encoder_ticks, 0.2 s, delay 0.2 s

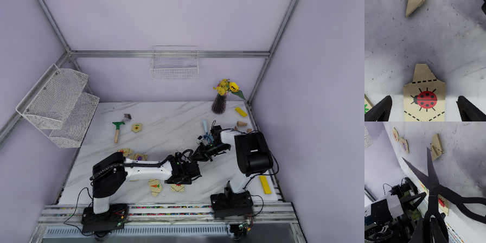R joints 5 93 44 -47 -61 8, 206 -137 90, -14 87 -48, -19 -50 -85, 8. L joints -77 112 76 -48 -17 -70, 131 -51 41, 30 -3 -95, -11 -99 -1, 85. Camera -179 -38 904, 62 -6 -79, -10 -100 0
2101,3102,2545,1513,1356,2138,8,1177,3322,2910,1496,1857,1254,85

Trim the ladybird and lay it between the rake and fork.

2101,3102,2545,1513,1356,2138,0,1174,3341,2882,1539,1858,1253,85
